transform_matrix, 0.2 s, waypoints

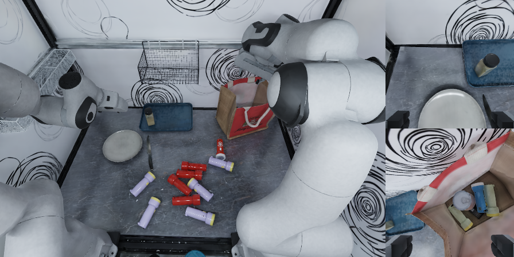R 649 -327 316, 9 30 -95, -25 -92 -31, 76. L 509 309 240, 42 -2 -91, -4 -100 1, 78. Camera -112 -72 878, 63 1 -78, 1 -100 0
right matrix: 0.963 -0.252 0.095 0.649 -0.269 -0.915 0.300 -0.327 0.011 -0.314 -0.949 0.316; gripper: 0.076
left matrix: 0.908 -0.039 0.418 0.509 -0.033 -0.999 -0.022 0.309 0.418 0.006 -0.908 0.240; gripper: 0.078

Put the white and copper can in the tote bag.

right matrix: 0.958 -0.282 0.058 0.607 -0.287 -0.918 0.275 -0.330 -0.024 -0.280 -0.960 0.334; gripper: 0.078
left matrix: 0.908 -0.039 0.417 0.509 -0.033 -0.999 -0.021 0.309 0.418 0.005 -0.909 0.240
